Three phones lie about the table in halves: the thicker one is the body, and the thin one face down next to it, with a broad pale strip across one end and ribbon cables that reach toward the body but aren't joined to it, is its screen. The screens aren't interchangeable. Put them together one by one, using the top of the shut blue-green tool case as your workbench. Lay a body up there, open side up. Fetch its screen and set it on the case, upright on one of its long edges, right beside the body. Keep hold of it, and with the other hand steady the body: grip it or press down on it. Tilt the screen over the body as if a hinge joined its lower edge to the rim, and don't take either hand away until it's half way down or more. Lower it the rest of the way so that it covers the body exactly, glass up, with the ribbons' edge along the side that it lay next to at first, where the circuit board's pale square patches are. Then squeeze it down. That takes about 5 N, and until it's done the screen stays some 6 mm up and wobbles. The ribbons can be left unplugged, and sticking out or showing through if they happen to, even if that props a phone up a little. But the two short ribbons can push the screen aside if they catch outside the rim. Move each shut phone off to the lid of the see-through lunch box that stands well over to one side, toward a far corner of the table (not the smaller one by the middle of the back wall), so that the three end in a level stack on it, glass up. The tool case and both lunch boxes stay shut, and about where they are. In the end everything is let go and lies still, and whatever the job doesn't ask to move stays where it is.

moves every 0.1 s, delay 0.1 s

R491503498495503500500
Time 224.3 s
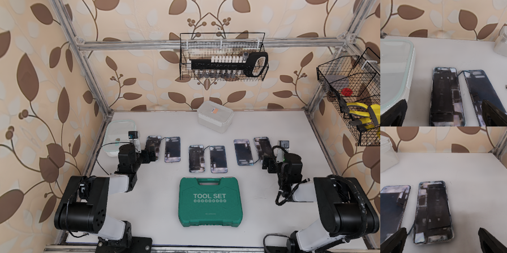C548 R589707388507543590600498493092 L440699397507539592600492496092

R482505496490506500500
R459509496485506500500
R445506498482505500500
R436503500482504500500
R436504498481505500500
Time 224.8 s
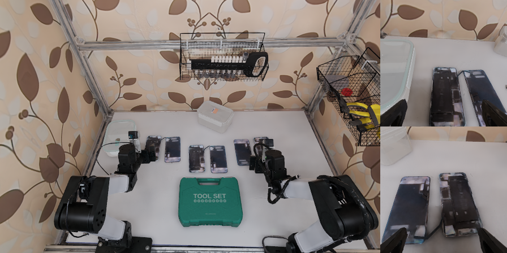C548 R571708388504554584600497496092 L440699397507539592600492496092

R437510495479505498500
R437512492478505498500
R436510492478504498500
R435507492478503499500
R438506492479502498500
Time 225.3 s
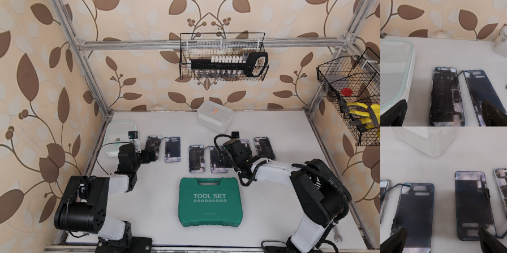C548 R538707390499570571600499502092 L440699397507539592600492496092

R441506490480501498500
R448507490481501497500
R452507490482501497500
R460506491485501497500
R466505491486501497500
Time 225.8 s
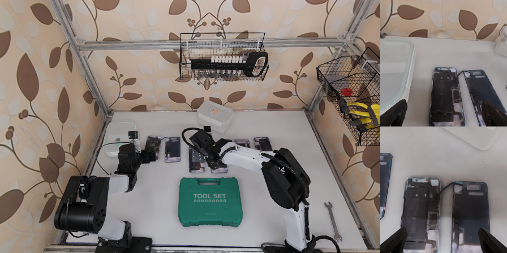C548 R510706392496581558600501504092 L440699397507539592600492496092

R474504491489501497500
R479503494491501497500
R488504495493501497500
R494504498496501497500
R500505497497501497500
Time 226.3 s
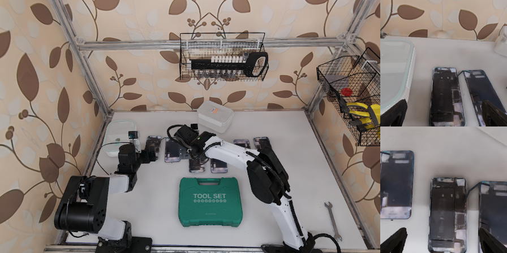C548 R498706393496586551600502505092 L440699397507539592600492496092

R501504497497501497500
R501503497498501497500
R500502497498501498500
R501503497498500498500
R501503497
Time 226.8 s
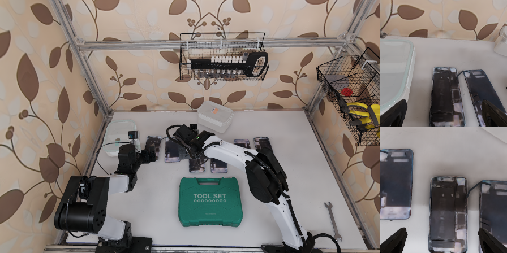C548 R498706392497586550600502504092 L440699397507539592600492496092

R500502497
R500502498
hold
hold
hold
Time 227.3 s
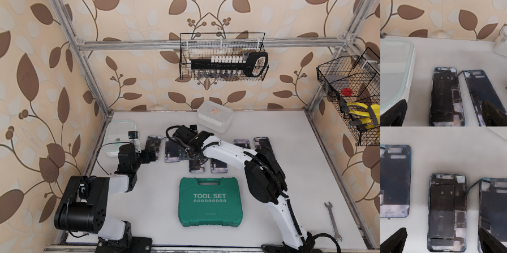C548 R499707392498587549600500504092 L440699397507539592600492496092

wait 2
R502506506
R505513511
R506524513500501501500
R506530513
R508527510
R510525509500501499500
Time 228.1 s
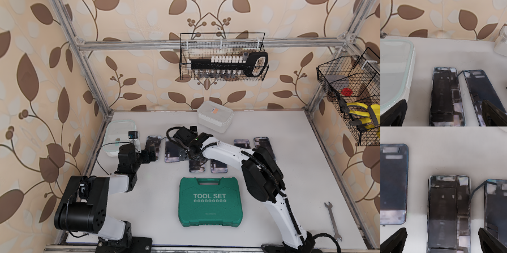C548 R498712394498587549600501503092 L440699397507539592600492496092

R510520508
R509515507
R510516507
R510516507499500499500
R509517506
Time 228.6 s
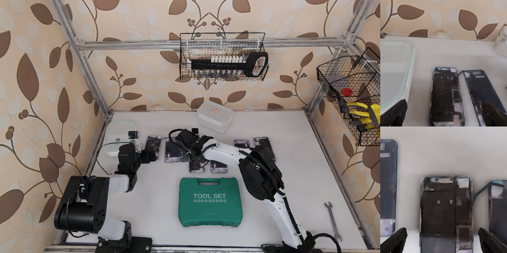C548 R499717396498587550600501502092 L440699397507539592600492496092

R509517504
R508517502
R507516501
R505514501
R504513501
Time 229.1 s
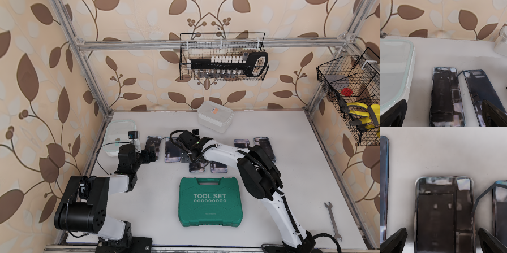C548 R500721397498587549600501502092 L440699397507539592600492496092

R505510500
R505508500
R505507500
R505507500
R505507500
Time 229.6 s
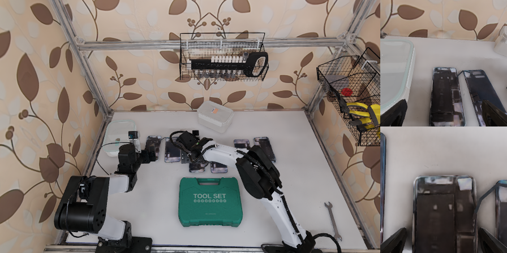C548 R500722397498587549600501502092 L440699397507539592600492496092

R505507500
R505507499
R505507499
R505507499
R505507498498500499463
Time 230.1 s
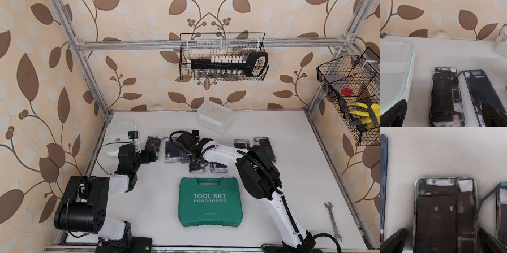C548 R500722397498587550600501503092 L440699397507539592600492496092

R505506498498501499463
R504506497498500499480
R504506497498500499479
R504506497498500499479
R503495498499501500490
R502484499500501502490
R502468501502502502490
R502453502504502503490
R500429502506501504490
R498406502508500505490
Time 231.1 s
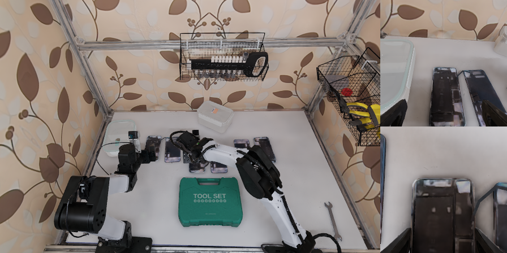C548 R501722397500587549600499503077 L440699397507539592600492496092

R493397501510494508490
R490398497512489509490
R491416484511477507490
R490434475511468504490
R494456463509459501490
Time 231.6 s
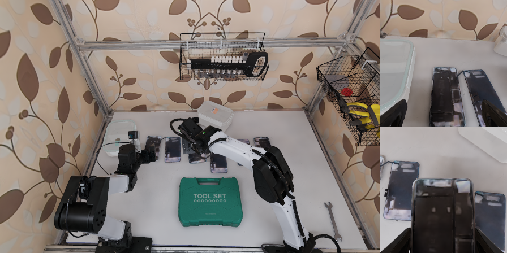C548 R500698395489584553599503514077 L440699397507539592600492496092

R492465459510453501490
R491469457510450502490
R490467457511449503490
R490468456511448503490
R494471454510448503490
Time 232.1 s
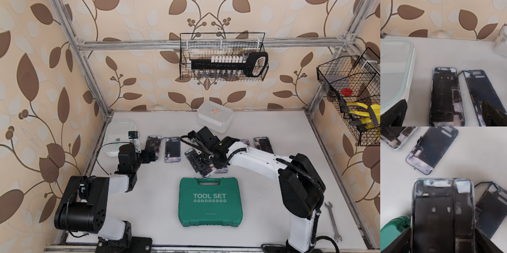C548 R504698375468586539577499564077 L440699397507539592600492496092

R496473454509448503490
R498475454509448503490
R499477453508448503490
R501479450507448503490
R501485450505448502490
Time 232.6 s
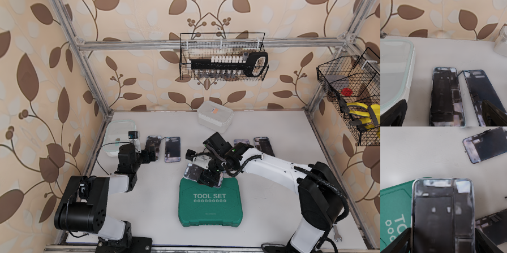C548 R506697358453586517527496596077 L440699397507539592600492496092

R501490451504449501490
R501493453503452501490
R502494454502456502490
R497496465502465504490
R492499474503473505490
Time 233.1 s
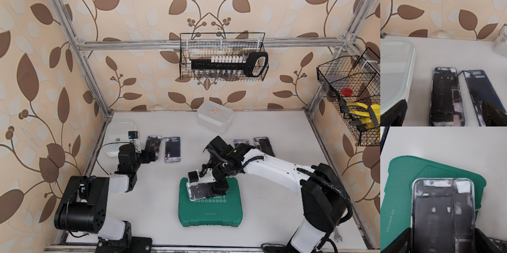C548 R508699345453588493474493596077 L440699397507539592600492496092

R491506484502484505490
R492513490501491504490
R493514492499495504490
R493512492498496504490
R493504492498497504490
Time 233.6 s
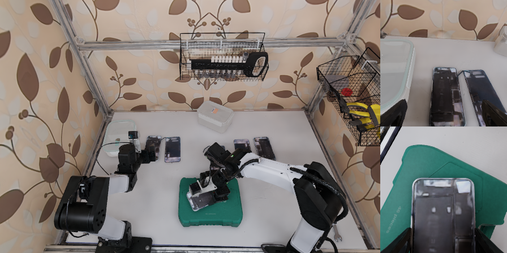C548 R509706341455588487459493591077 L440699397507539592600492496092

R494498491497497503490
R497498490497497501490
R498499489496497501490
R499499490497498500516
R500500490497498499516
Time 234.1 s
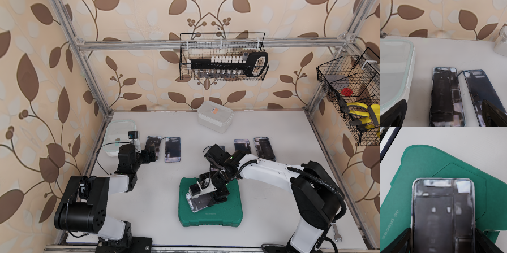C548 R508707340454587486459493591078 L440699397507539592600492496092

R500492491498498500513
R499484492499498501500
R502475493501498501500
R505466495502498501500
R508454502503503501500
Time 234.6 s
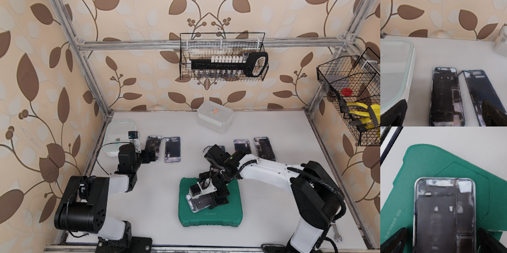C548 R509707339455588485459495591091 L440699397507539592600492496092

R510445509504507500500
R510457523501520499500
R510475534498531498500
R513490540495541497500
R512494543494547497500
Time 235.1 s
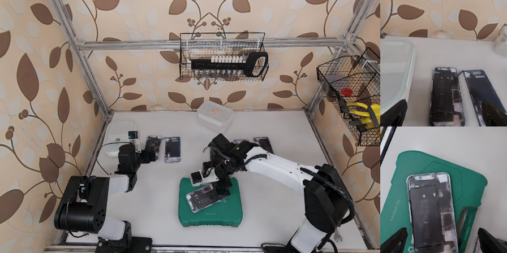C548 R511697346454589494475493597091 L440699397507539592600492496092

R510494546495550498500
R510494548495551499500
R511494549496551499500
R512494548496552499500
R514495546495552498500
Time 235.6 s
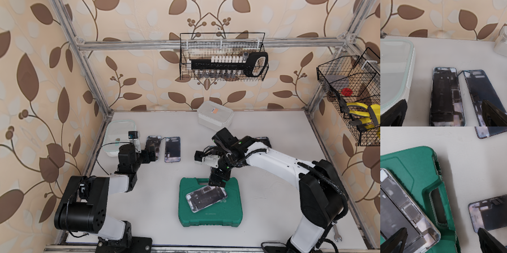C548 R517700362463592511532501595091 L440699397507539592600492496092

R515495544495552497500
R516495543496552497500
R517496541496552496500
R518497539496552496500
R518497539496551496500
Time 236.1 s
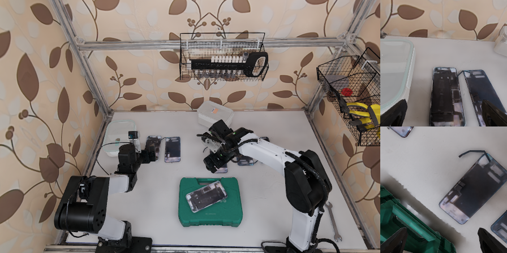C548 R521703378479595523580503560091 L440699397507539592600492496092

R518499535495548495500
R517500531494545495500
R514500523494538496500
R512498517495531497500
R509499507495521498500
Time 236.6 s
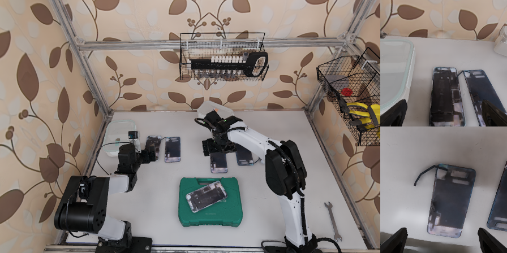C548 R524706392496597523599501513091 L440699397507539592600492496092

R505500501495512499500
R504498498497507499500
R502495498498504499500
R501492500500503500500
R500491501
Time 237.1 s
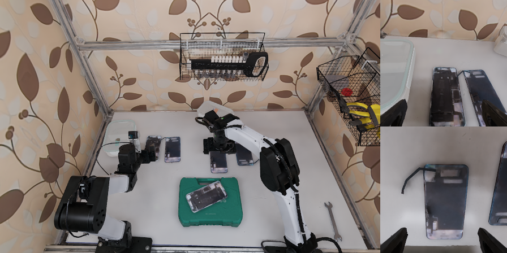C548 R525709393500598518600500500091 L440699397507539592600492496092

R500491501
R500491501
R500491502
R500493501
R501496500
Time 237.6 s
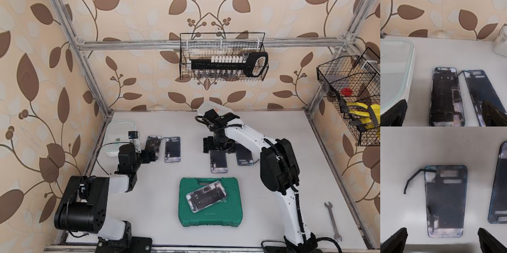C548 R525707393500598518600501499091 L440699397507539592600492496092

R502499499
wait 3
R500506502500499501500
R499514504499498502500
R500524504499497502500
R501530504498497501500
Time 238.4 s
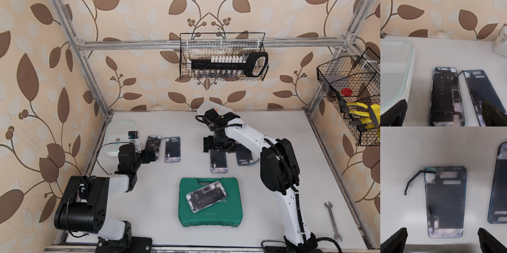C548 R526708394499598519600501498091 L440699397507539592600492496092

R500531502498497501500
R498528503498497501500
R498526502498498501500
R499522501
R499521499
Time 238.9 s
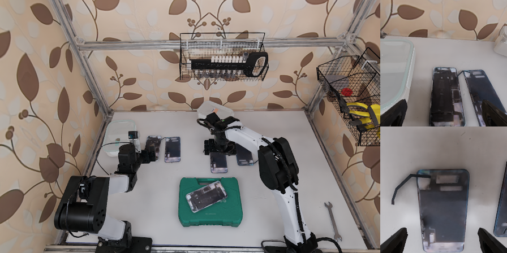C548 R527715395499598518600501498091 L440699397507539592600492496092

R499520499498498500500
R498520499498497501500
R498519498498497500500
R499519498
R499519499498498500500
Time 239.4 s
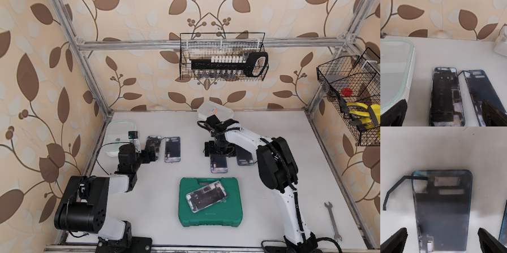C548 R527718395499598518600501498091 L440699397507539592600492496092

R499517499
R500515498
R500513498
R500512498
R500512498
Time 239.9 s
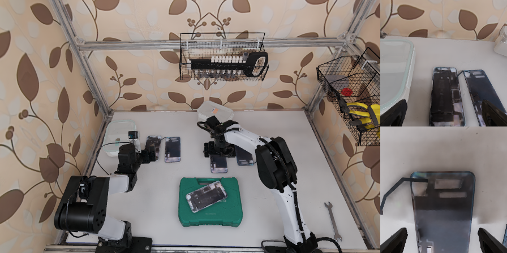C548 R526720395499598518600501498091 L440699397507539592600492496092

R500512497
R500511497
R500507498
R499502500
hold
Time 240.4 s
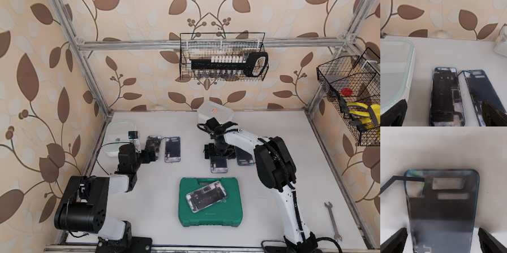C548 R527723395499599516600501499091 L440699397507539592600492496092

hold
R499501500500500500464
R499501500500500500464
R499501500500500500480
R499501500500500500480
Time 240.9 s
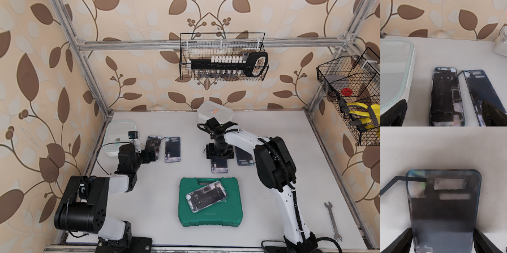C548 R527723395500599516600501500076 L440699397507539592600492496092

R499501500500500500480
R498491501501500501490
R497481502503500502490
R498467502504500502490 L502498500
R499454501505500501490 L503495500501502500500
R500434500507498500490 L509499496497505500460
R499415500511496500490 L514502492493509500460
R499410502518489499490 L534496480486520499460
R500412503524484497490 L553487470480530498473
R500427497528475492490 L568480464476538497482
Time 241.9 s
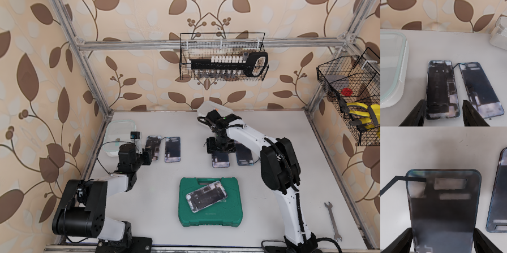C548 R527704395498597524600500506076 L447698394519548586598490484031

R502442492531470487490 L573483458471542497495
R503453488532466484490 L572489454468543498500
R502453490534464484490 L570488449468543499500
R501449493536464485490 L568486449468543499500
R500445495537464486490 L566481449469542498500
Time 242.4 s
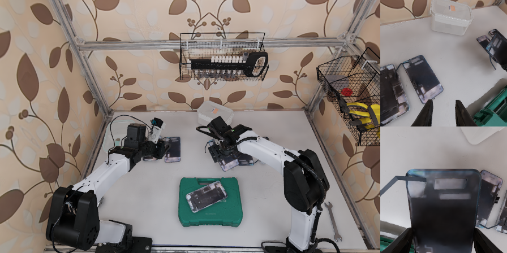C548 R530697386500590545589480541076 L472684386553563556582479446026

R497445493537463487490 L561478452472540498500
R495446491537462488490 L557476453474538498500
R496448490537462488490 L549478456476534498500
R498448490537462488490 L544479460478531498500
R497448489537462488490 L535483464480526498500
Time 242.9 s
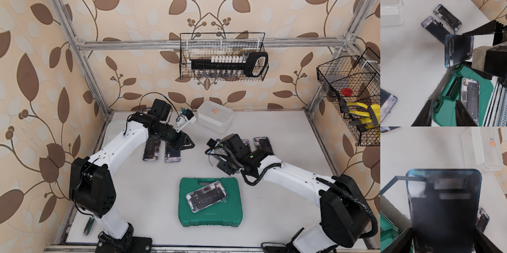C548 R533690377487573567555449566076 L497673377570571509550461422026

R495449486537461488490 L531484468482523499500
R495454485534463489490 L523487472485518499500
R497460485531466490490 L519488477488515498500
R498466489525474493490 L511492482491510499500
R498471491520479496490 L506494488493506499500
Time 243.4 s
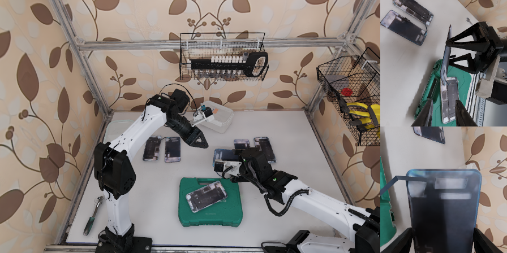C548 R536685368466557575513424564076 L509667373570570484531451418026

R497482497512487498490 L502498490494503499500
R498492500506493499490 L501501492495502499500
R497491502505497501490 L502501493495502499500
R496489503505499503490 L502501493495502499500
R497485503505500504490 L502501493495502499500
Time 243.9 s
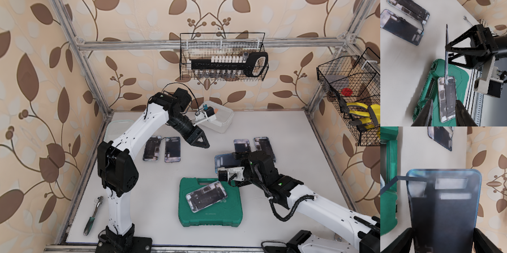C548 R537687366460556572498420561076 L510666372569570482529450419026

R497482503506500505490 L501501493495502499500
R497481503506500505490 L501501493495502499500
R497481504506500505490 L502500494496502499500
R497482503506500505490 L502499496
R497484502505500504490 L501498497
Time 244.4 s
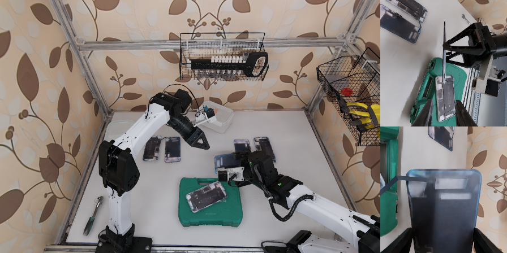C548 R537687366460555573498420560076 L510667371569569478528447420026

R498487501504500503490 L501498498
R499493501
R499498500
hold
hold
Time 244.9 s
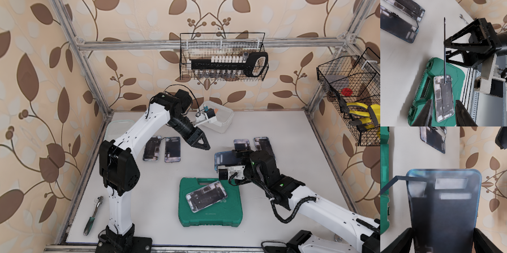C548 R536683367458551575501417556076 L510667370569569477527446421026

hold
L503497502504498499500
L507494504507497498500
L514501502507497498500
L517508500506497499500
L518516498504497501500
L517522499502497502500
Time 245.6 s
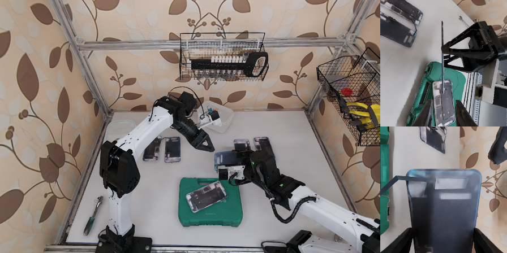C548 R536683367458551575501417556076 L515670369570568478526447419026

L510517500501497502500
L504512500501498502500
L500507502
L499506503
L498505502
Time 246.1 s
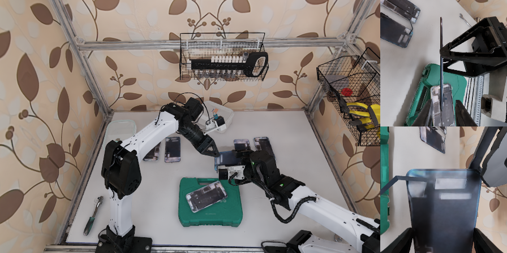C548 R536683367458551575501417556076 L519674367570568477526446420026

L498504503
L498505503
L498504503
L498504502
L498501502
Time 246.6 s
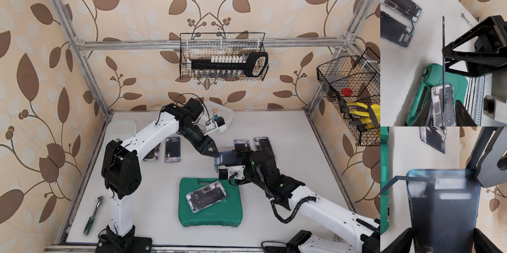C548 R536683367458551575501417556076 L519675367569569477527447420026

hold
L499497500
L499496500
L499496499
L499496499
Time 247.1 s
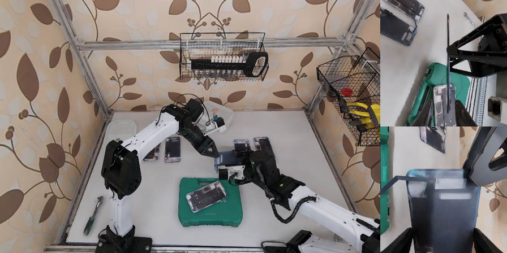C548 R536683367458551575501418557076 L519676368568570479529447420026

L500497499
hold
hold
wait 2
L498507498496503505500
L495514497494505511500
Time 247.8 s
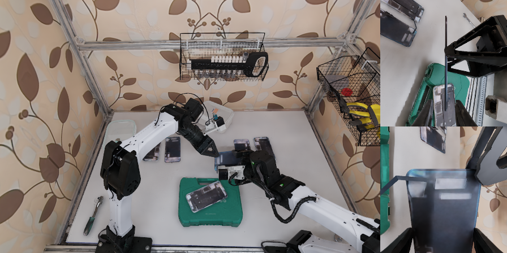C548 R536683367458551575501418557076 L518675367569570479528448420026

L497513499494507512500
L498515499494508513500
L498510497495505509500
L498501496498503504500
L497501495498501502474
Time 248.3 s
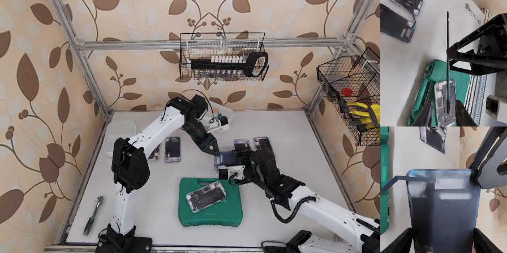C548 R536683367458551575501418557076 L519675368561574474528448419026

L498501497499501501474
L499501498499501501490
L498502500
R500502499499500499517 L497505502
R501504497498500499517 L497508504499501502500
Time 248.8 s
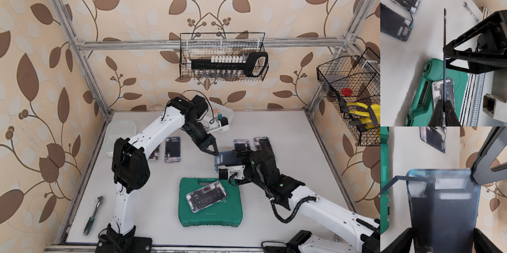C548 R536683367458551575501418557077 L519675367561574472528447420002

R505502491497502499514 L496507508501501502499
R509502484495503499500 L497504510504501500498
R511501473492507503500 L494503513510499501498
R513500466489511507500 L491504516516498502498
R510511462482518515500 L480497509529495504498
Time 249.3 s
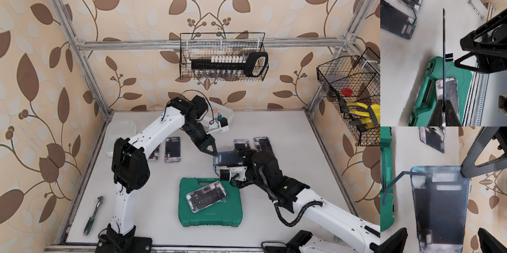C548 R537680363459551576505419558091 L517677368558577475529451418002

R508522461475524521500 L473485503541494504498
R505533461470527524500 L467478495549493505498
R505539460468529526500 L470474495553494504498
R506540461468529526500 L471485497553492505498
R506541461469528525500 L469494500552491506498
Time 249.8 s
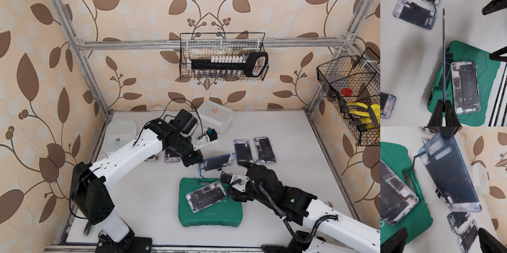C548 R535682348459558570541443571091 L503675359550585514534496406002

R507540464471526522460 L470503498549490506498
R506538466473524519460 L471504496548490504498
R507534470476521516460 L480506496539492500498
R507532474479519514460 L488509496530494498498
R508529478482515510460 L500512500515496495498
